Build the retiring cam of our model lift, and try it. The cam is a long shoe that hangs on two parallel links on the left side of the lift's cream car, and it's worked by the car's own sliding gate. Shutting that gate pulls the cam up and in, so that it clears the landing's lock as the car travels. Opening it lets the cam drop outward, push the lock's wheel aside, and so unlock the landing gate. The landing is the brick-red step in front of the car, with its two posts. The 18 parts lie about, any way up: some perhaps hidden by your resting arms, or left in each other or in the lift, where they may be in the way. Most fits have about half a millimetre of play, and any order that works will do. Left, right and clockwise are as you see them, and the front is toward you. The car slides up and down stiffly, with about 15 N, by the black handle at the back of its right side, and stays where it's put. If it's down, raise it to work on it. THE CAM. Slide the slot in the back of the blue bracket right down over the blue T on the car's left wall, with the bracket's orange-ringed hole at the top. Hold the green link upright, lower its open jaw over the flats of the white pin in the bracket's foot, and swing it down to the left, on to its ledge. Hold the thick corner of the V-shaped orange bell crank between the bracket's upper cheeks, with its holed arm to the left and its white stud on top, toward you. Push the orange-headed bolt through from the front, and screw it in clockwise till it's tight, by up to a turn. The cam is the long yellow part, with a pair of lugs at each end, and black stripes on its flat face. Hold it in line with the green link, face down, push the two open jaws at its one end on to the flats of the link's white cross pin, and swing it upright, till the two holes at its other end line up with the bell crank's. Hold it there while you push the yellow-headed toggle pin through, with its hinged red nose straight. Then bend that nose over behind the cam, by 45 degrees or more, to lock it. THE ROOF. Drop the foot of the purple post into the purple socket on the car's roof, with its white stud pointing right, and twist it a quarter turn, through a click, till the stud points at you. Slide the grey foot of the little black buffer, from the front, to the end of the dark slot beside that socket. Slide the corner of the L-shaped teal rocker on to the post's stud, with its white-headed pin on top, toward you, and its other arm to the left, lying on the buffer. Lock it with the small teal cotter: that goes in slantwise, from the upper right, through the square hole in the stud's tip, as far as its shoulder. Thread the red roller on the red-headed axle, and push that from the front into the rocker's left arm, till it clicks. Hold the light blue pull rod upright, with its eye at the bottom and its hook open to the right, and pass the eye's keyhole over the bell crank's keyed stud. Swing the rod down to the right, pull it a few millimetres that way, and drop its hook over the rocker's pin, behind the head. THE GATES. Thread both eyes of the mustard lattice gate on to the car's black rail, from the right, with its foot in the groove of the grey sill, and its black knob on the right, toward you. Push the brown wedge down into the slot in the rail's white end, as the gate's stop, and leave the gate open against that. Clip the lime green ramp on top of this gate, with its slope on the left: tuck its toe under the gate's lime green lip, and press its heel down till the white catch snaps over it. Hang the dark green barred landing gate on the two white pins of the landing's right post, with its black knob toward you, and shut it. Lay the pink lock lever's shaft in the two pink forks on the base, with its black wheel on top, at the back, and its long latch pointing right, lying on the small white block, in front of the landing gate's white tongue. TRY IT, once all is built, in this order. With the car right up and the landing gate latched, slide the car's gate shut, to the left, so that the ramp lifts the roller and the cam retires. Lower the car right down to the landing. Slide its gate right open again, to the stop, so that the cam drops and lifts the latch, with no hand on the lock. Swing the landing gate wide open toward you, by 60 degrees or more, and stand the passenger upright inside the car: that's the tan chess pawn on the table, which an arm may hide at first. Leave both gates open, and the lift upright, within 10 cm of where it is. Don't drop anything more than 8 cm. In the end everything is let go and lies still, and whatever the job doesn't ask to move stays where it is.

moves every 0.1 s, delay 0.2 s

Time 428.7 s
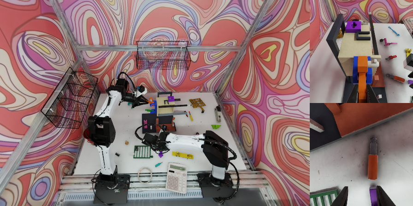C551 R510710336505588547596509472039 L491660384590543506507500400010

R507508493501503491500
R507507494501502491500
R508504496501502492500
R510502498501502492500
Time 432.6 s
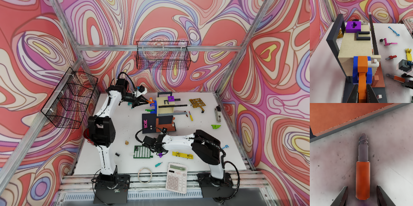C551 R514721338514587547596500470039 L491660384590543506507500400010

R500500500499500500461
R500500500499500500461
R500499500500500500483
R500499500500500500484
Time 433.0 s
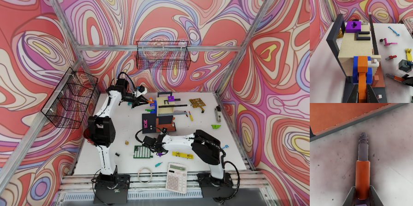C551 R514721338514588546596500470017 L491660384590543506507500400010

R500499500500501500484
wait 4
R500488500
R500477500
R499464503499498503490
R499453506498495508490
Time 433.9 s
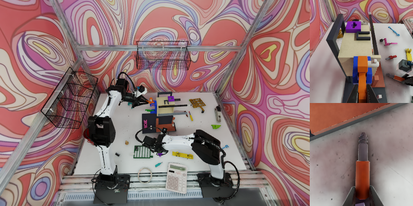C551 R515720337516588545596498470017 L491660384590543506507500400010

R494439507499491514490
R486428508500486518490
R474424503502482520490
R466425498503480520490
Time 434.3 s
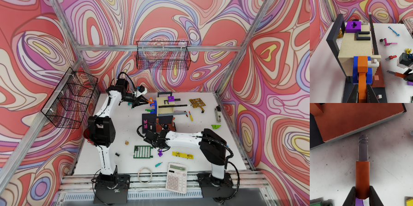C551 R515708339507590543596505474017 L491660384590543506507500400010

R465425494504479519490
R467423491505479519490
R480432507504484519490
R491442522504488520490
